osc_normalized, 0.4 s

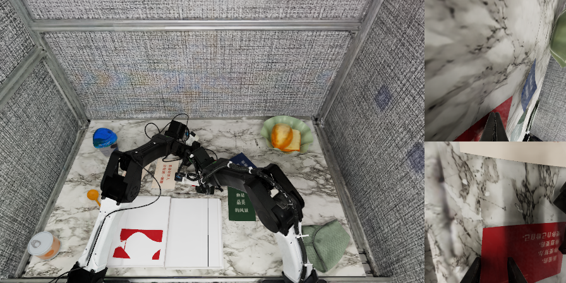R 377 -10 19, 35 23 -91, 94 -9 34, 30. L 501 -23 12, 6 -79 -61, 5 -60 80, 0. Camera -124 -53 888, 64 0 -77, 0 -100 0

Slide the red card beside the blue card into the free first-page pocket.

[-0.012, 0.012, 0.008, -0.095, -0.132, -0.021, 0.35, 0.000, 0.000, 0.000, 0.000, 0.000, 0.000, 1.00]
